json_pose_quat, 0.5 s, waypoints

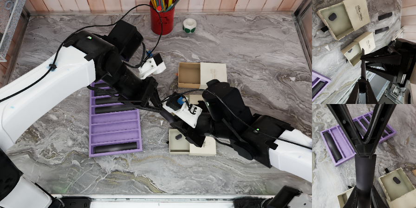R 229 -40 117, 30 67 -68, 91 -42 -1, 20. L 252 11 166, -23 -63 -74, -31 -67 67, 11. Camera 29 8 693, 40 1 -92, 0 -100 -1
{"right": {"position": [0.229, -0.040, 0.117], "rotation": [0.219, -0.774, -0.491, -0.335], "gripper": 0.020}, "left": {"position": [0.252, 0.011, 0.166], "rotation": [0.358, 0.913, -0.190, -0.051], "gripper": 0.011}}

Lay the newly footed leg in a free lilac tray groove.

{"right": {"position": [0.229, -0.040, 0.118], "rotation": [0.219, -0.772, -0.491, -0.339], "gripper": 0.000}, "left": {"position": [0.248, 0.004, 0.155], "rotation": [0.357, 0.913, -0.191, -0.056], "gripper": 0.000}}
